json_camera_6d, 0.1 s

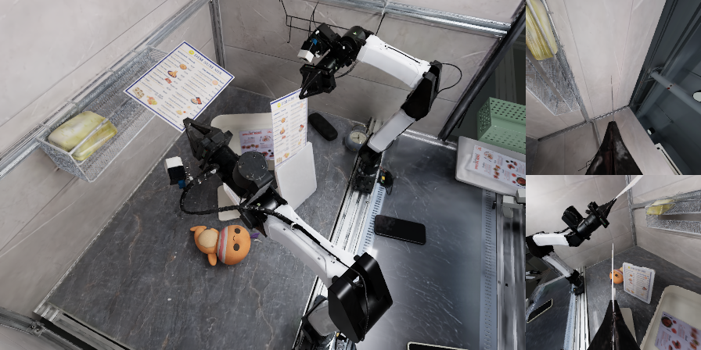R 111 -228 886, -64 72 -27, -68 -37 63, 1. L -156 -108 664, -69 -72 6, 32 -38 -87, 0. Camera 955, 0 -60 -80
{"right": {"position": [0.111, -0.228, 0.886], "rotation": [-0.351, -0.587, -0.730, -0.683, -0.373, 0.628], "gripper": 0.001}, "left": {"position": [-0.156, -0.108, 0.664], "rotation": [-0.649, 0.577, -0.495, 0.321, -0.383, -0.866], "gripper": 0.000}}

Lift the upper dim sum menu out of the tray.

{"right": {"position": [0.114, -0.216, 0.886], "rotation": [-0.410, -0.492, -0.768, -0.688, -0.385, 0.615], "gripper": 0.000}, "left": {"position": [-0.156, -0.108, 0.664], "rotation": [-0.650, 0.577, -0.495, 0.319, -0.383, -0.867], "gripper": 0.000}}
